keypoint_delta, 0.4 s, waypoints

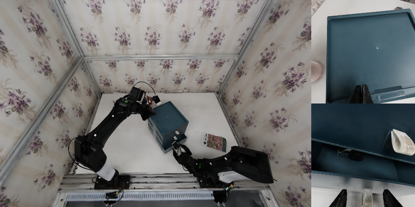R 139 843 328, -33 47 82, 80 -32 51, 47. L -13 638 460, 65 72 26, 38 -2 -92, 0. Camera 889, 0 76 65, 100 0 0

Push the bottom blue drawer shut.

R488499517479470505488473509 L500500500
